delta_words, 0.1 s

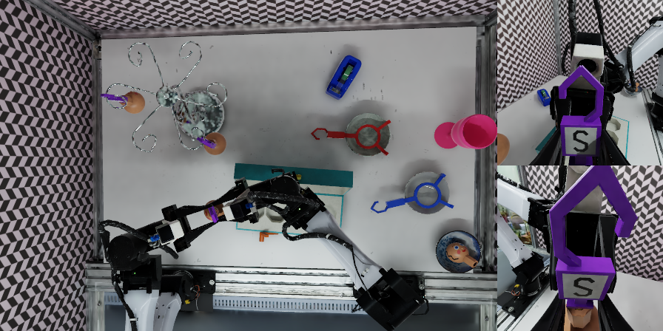R -156 812 -126, -94 0 -35, -35 -6 94, 30. L -163 779 -129, 93 1 36, 36 -4 -93, 31. Camera 1071, -10 99 -2, 100 10 0

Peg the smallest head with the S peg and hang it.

R right 10 down 5 near 2 tipnear 1 ccw 1 tipright 1 open 15 L up 5 away 1 tipaway 2 close 31
